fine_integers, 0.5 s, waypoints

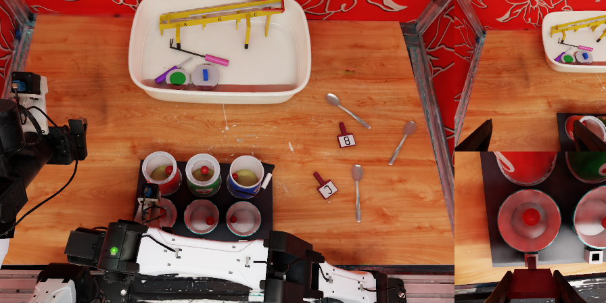R 107 149 72, 30 -3 -95, -6 -100 2, 41. L 275 303 267, 77 0 -64, 0 -100 -1, 80. Camera -12 18 860, 38 -3 -93, 1 -100 3
10658,14944,7181,30784,-872,4769,4106,27521,30287,26716,-28429,91,-13257,8026

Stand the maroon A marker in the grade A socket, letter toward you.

10483,14932,6330,30854,-848,4742,0,27520,30287,26734,-28427,90,-13261,8076
